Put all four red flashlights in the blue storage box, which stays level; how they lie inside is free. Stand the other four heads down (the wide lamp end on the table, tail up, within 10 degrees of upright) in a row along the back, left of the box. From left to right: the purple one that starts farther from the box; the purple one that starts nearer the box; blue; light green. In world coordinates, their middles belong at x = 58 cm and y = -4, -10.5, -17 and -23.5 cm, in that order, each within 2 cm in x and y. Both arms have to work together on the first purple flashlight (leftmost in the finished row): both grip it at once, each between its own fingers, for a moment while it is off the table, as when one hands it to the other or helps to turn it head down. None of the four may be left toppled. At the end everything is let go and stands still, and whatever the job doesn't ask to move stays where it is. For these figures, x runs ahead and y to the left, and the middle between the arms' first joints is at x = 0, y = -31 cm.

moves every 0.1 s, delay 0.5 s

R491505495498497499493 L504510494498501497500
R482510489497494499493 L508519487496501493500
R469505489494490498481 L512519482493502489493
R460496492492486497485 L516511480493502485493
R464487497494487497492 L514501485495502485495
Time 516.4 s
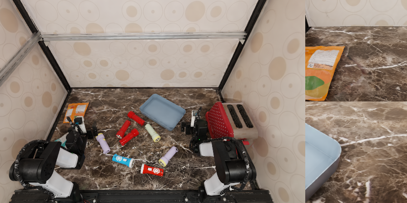C550 R557706383503544590600494500097 L402699374486519597599506513097

R463478504495487497484 L515499484493502484494
R461479505493486497484 L516508482489502484494
R461483504492486497492 L517513480486502484500
R459485502491485496491 L517514479484502484494
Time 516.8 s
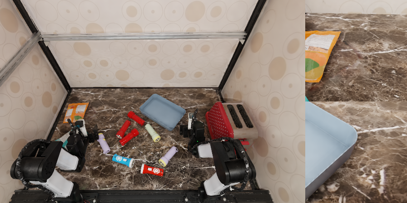C550 R551710380497550587600493507079 L404704370488526596599502512093

R458487500491484496492 L516515479482501483494
R459488500491485496500 L516512482484501484500
R458492500490485496500 L517507485484501484494
R457498499489484495500 L517505485484500484494
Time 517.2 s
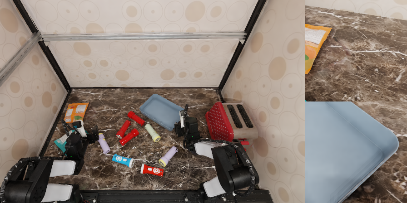C550 R539706380488556582597491521060 L408700367494529596599488510085

R459500498489485495500 L516502485485500485500
R457499497489485495500 L516501484485499485494
R456498496489484495500 L516502483484499485494
R457498497490485495500 L516501484484499486500
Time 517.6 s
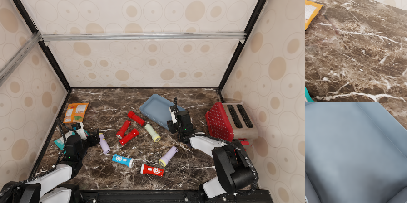C550 R526701382478562575593489536052 L413701361500540591596474512079

R457497497490485495500 L516499484485498487494
R457496498489485494500 L516498484485498487494
R456493499489485494500 L516497483485497487500
R459487503490487495500 L515496483485497487500
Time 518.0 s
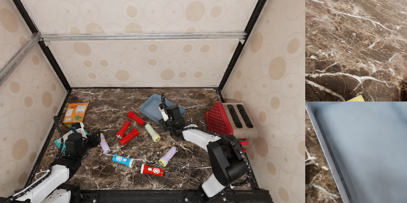C550 R513701382471570565586489550052 L417701357506551586592463516071

R463484505491489495500 L515496483485496487500
R467482508491490495500 L515496483485496488500
R479489503493493496500 L517495481482495487500
R491498496494495497500 L520494479479494486500
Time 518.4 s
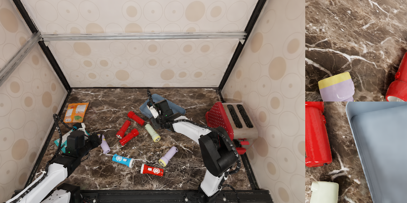C550 R498699383466577554577489563052 L422701353512561578586455522064

R500505490494497497500 L521494477477493486500
R500504493495498499500 L521496474475492487500
R498501496497498500500 L521498471474491488500
R496499498 L520498470473490489500
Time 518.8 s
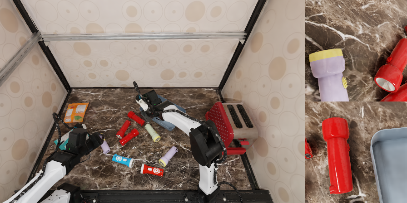C550 R485693388464581547569490571052 L426699349517570569580449532064

R496498500 L520498470473489491500
R497497501 L519497470472488493500
R498498500 L519497470472488495500
L517497470473487496500
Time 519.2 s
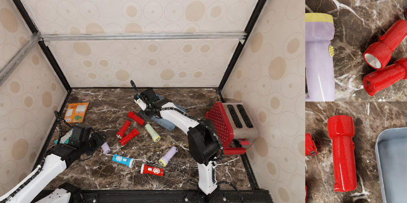C550 R485694386465584542568491573052 L433696344524579556571447546064

L510498475479489498500
L509497478481490499500
L509496482483491500500
L510495485484492501500
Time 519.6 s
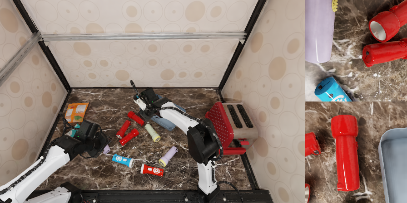C550 R485693386464584541567493574052 L441695337527589538562454563064

L509496486485493501500
L506496487487493501500
L506496488488494502500
L506496489489495502500
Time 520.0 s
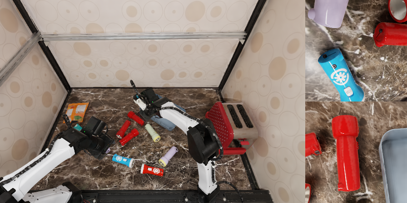C550 R484693386464584540567493574052 L446694332527594523555466576064

L506496489489495502500
L503497490490496502500
L501497490492497502500
L499498491494498502500
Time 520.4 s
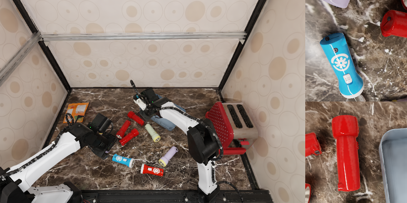C550 R484693386464584540567493574052 L449693331526596514550474583064

L498498491495498501500
L498499492496499501500
L498498493496499501500
L499498495
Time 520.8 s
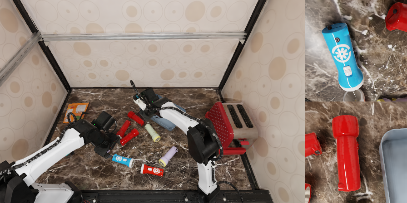C550 R484693386464584540567493574052 L452692330525596508547480586064

L499499496
L499501497
L499501498
hold
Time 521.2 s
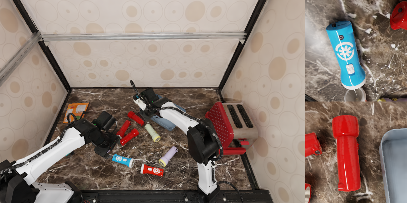C550 R484693386464584540567493574052 L452692329524597506546483587064

hold
hold
hold
R498515500498499499506 L504511506500499501500
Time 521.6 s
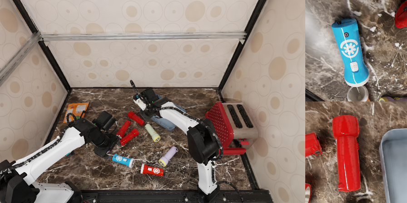C550 R484693386464584540567493574052 L452691328524597504546485588064

R495529499496498498506 L507521512499498501500
R490542503493497496500 L508534513497495503500
R486551504490496494500 L505542510495492504500
R484551506489496494500 L503545507495490505500
R482542510490496495500 L503545505495489506500
R481535512491496496500 L503544504495488506500
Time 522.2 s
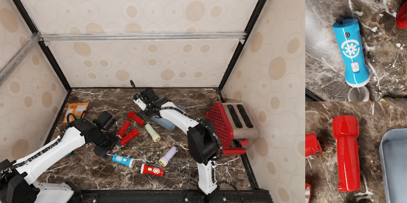C550 R484694386464584540567493574056 L452692328523597503546486588064

R483529511492496497500 L502539504497489506500
R487526507493497497500 L499534502499492505500
R491524503493497497500 L499529500501495503500
R495519499494498498500 L496523497502497502500
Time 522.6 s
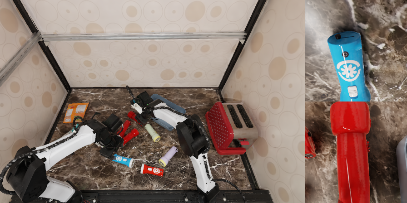C550 R480709389468589532564495577057 L454705330519598497541495591064

R498515496495498499500 L494518496502498502500
R501512493496498499491 L494511498502499502483
R501509494496499499491 L495506500502499502483
R501508494497499499495 L495504501502499502490
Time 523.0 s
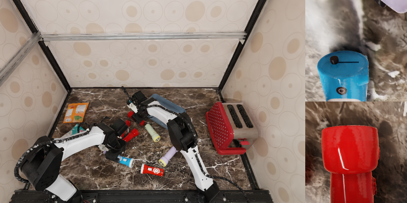C550 R473718395469591528562497578057 L456716330515599493533502594064

R501509494497499499500 L494504500
R502509494497499499500 L494504499
R502509494497499499500 L494503499
R502508495497499499474 L495502499501500502474
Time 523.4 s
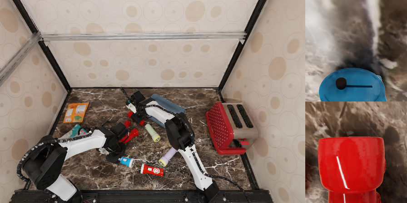C550 R472720396469592526561498579052 L455721329515599493531502595052

R502508495497499499474 L497501500501500501474
R503508496497500498487 L498500500501500501486
R503508496497500498488 L498500500501500501486
R503508496497500498488 L498500500500500501486
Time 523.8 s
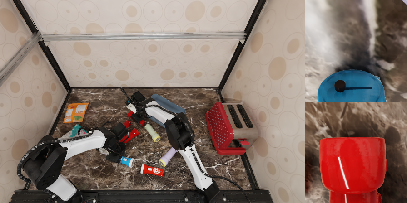C550 R472720396469592526561498579049 L455722329515599494531501595047

R503508496497500498488
R506500492497500498490 L496497497
R509492488 L494495495
R510472489498500499490 L491484491
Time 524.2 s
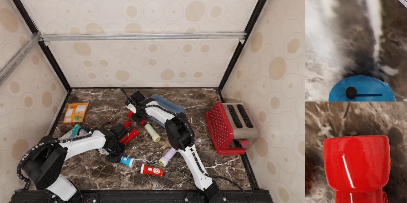C550 R472720395469592525561499580036 L455722329514599494531501595036

R511451490499501500490 L491474488
R519433494501502501490 L495457491
R524416500505503503490 L498445494
R516419507508502505490 L502456498
R509427513511502507490 L502473497
R514434516510503506490 L503483498496501500490
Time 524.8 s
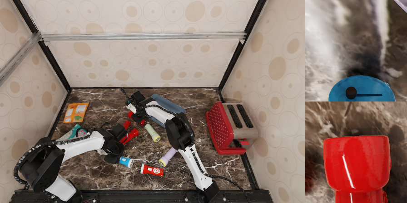C550 R472720394470592523560500580036 L452720328512599495531501595036

R524441515508504505490 L507481503497501500490
R530439517508504504490 L513477510
R537442522509506505490 L511483509
R540445523509506505490 L507491503
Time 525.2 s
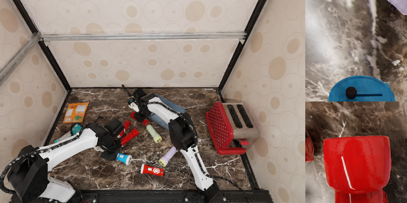C550 R478712391474595518561502579036 L452707327513599497530498595036

R535448520510505505490 L503496499497500499490
R535455517510505505490 L504497499497500499490
R536461514511505505490 L505496501
R537466512511505505490 L505496501
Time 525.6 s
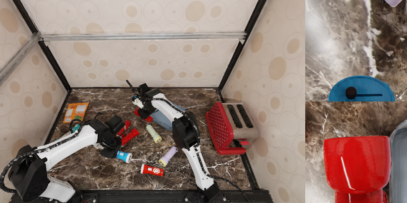C550 R486707393476596516564503577036 L453702329512599497531499595036

R537467515512505505490 L505496501
R533467518514505505490 L504497500
R528466517514504505490 L503499500
R522465515514503505490 L502500499
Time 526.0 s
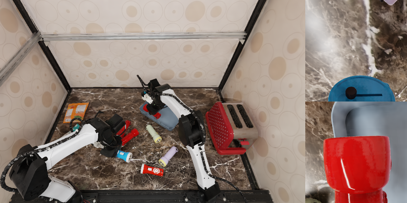C550 R499705397478596517569504572036 L453702329511599496531501595036

R514462516514502505490
R509465515514502505490
R506467513514501505490
R505470511514501504490
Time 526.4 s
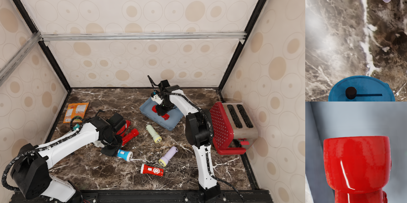C550 R512708397479597516574505567036 L454701329511599496531501595036

R505469512514501504490
R505467515514501504490
R506466516514502504490
R506466516514502504490
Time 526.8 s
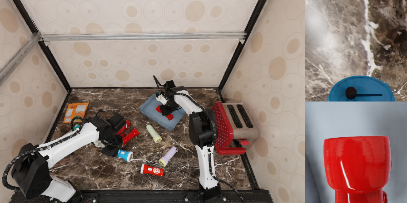C550 R517709398479596517576505565036 L454701329512599494531501595036

R505466514513502504490
R502464514513501504490
R500462514514501504490
R500461514513500504490
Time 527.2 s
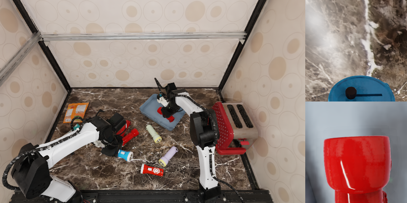C550 R519712397479596517576505565036 L454701329512599494531502595036

R500461514513500504490
R500461514513501504490
R500463513512501503490
R499471510509501502490
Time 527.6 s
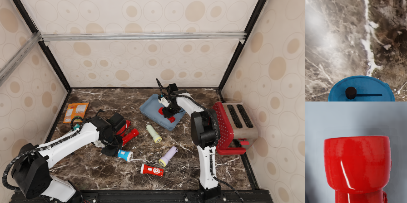C550 R521713397479596518577505564036 L454701329512599494531502595036

R499484506505500501490
R500497503
hold
hold
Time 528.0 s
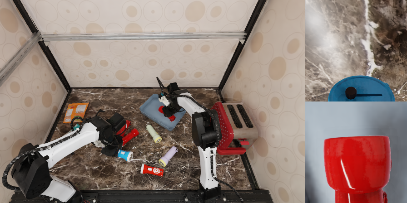C550 R521709398477595523577503564036 L454701329512599494531502595036

hold
hold
hold
hold
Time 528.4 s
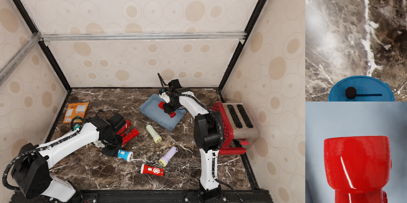C550 R520703400476593529577500564036 L454701329512599494531502595036

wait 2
R500503500
R500503500
R500503500
R500503499
R500503499
R500503499
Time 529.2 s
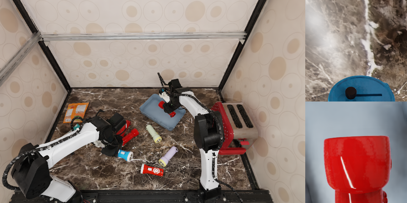C550 R520702401476592529577500564036 L454701329512599494531502595036

R500503499
R500503499
R500502499
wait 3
R499506503 L501498513504503499490
R498511507 L503497527508506497490
R498521507 L503494539514511496490
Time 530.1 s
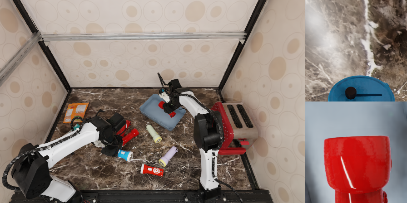C550 R520703401476593529577500564036 L454701329512599494531501595036

R499527505 L503493548519514496490
R500528502 L502492550522517498490
R501530497 L501490550524518500490
R501526497 L500487552526518501490
R501522497 L500484553527517502490
R501517498 L500481554528517503490
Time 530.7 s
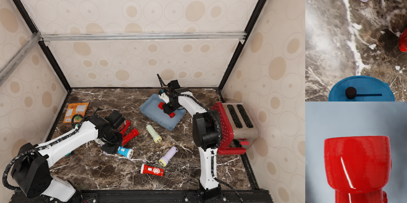C550 R520707402476593528577500564036 L454700334515599500536494593036

R501515498 L500479554528517504490
R501513497 L500475555529516505490
R501511497 L499473556529515506490
R501510496500501500514 L500470557530515507490
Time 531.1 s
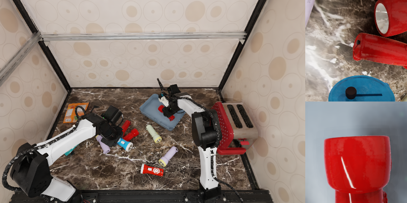C550 R520714401476593528577501564036 L454698346518597517550476584036

R501508496500501500512 L500468559531514508490
R502507496499500500509 L500467559531513510490
R502507495 L500467560530513511490
R503503490 L500467560530512512490
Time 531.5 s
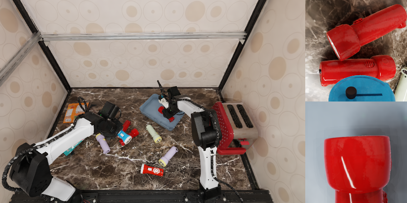C550 R520717401476593529577500564036 L453695358519592534563462568036

R504500485 L500466561531511512490
R504483484 L500466558530509513490
R502461488 L500465557529508513490
R501451492503500501500 L500468549526505510490
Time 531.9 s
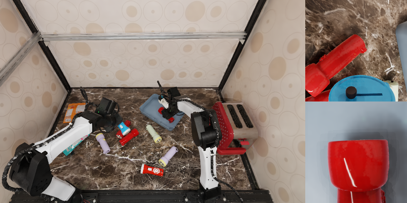C550 R520718402475592530577499564048 L452689370519583552574453548036

R499442491504499501500 L499470546524504509490
R497441489503498501500 L499472544523503509490
R496441484 L499473545524503510490
R498454486 L499475537520502507490
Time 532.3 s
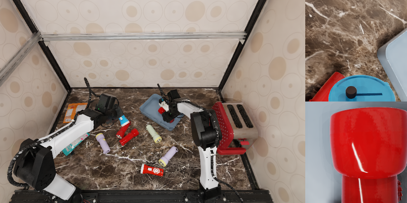C550 R521721398477594526577501564048 L451685383517573566585455528036

R495459476500496500509 L499475538521501508490
R492464466500495500509 L498476541523501509490
R491465462500494500505 L498478543523501509490
R491470455500493500505 L497482544524500510490
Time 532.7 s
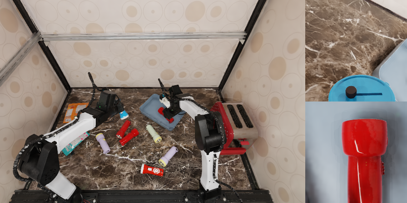C550 R522708396476593528577500564048 L451682392515564575590460516036

R493478451500492500505 L496483543524500511490
R495487449499492499500 L496483542525499510490
R494491449499491500500 L496490541524499511490
R493493451500491500500 L495495541524498511490
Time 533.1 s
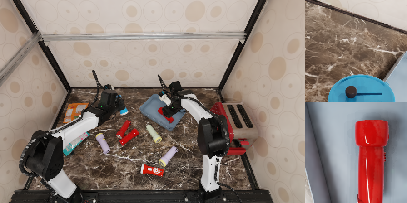C550 R520698391475593528575500566056 L451681400513556582594467508036

R494495450500490500500 L494499540524498511490
R493496451501490501500 L494505539524497511490
R493497453502490501500 L494506538524496511490
R493498454502490502500 L494507538524496510490
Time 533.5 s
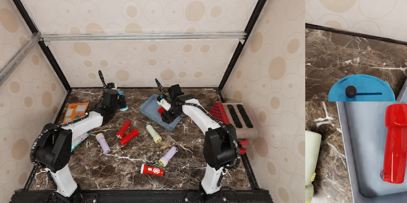C550 R518693378473593527570500571061 L451683409510546588597478501036

R494497467502492502500 L495495531521496507490
R494497467502491502500 L496489526520496503490
R494499464502490502500 L497485521518496501490
R493501454501488502500 L498491520517497500490
